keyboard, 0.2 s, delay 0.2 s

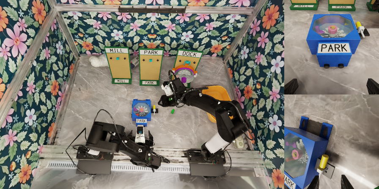R 115 901 471, -50 84 22, 86 43 28, 31. L -11 925 299, 3 41 91, 100 1 -3, 92. Camera 990, 0 86 51, 100 0 0

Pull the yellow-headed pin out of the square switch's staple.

R> a5 w1 k4 e2 l2
